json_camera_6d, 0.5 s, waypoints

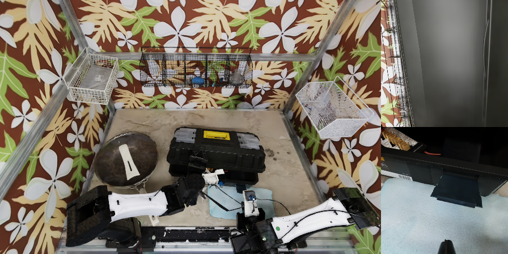R 216 323 752, -8 -24 97, 99 -9 6, 0. L 39 125 751, 25 -66 71, -7 72 69, 95. Camera 887, 0 -63 -78
{"right": {"position": [0.216, 0.323, 0.752], "rotation": [-0.069, -0.968, -0.241, 0.995, -0.085, 0.057], "gripper": 0.000}, "left": {"position": [0.039, 0.125, 0.751], "rotation": [0.966, 0.220, -0.132, -0.070, 0.721, 0.689], "gripper": 0.095}}

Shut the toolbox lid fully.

{"right": {"position": [0.218, 0.318, 0.754], "rotation": [-0.057, -0.954, -0.293, 0.995, -0.079, 0.063], "gripper": 0.000}, "left": {"position": [0.043, 0.164, 0.773], "rotation": [0.983, 0.151, -0.102, -0.053, 0.772, 0.633], "gripper": 0.095}}
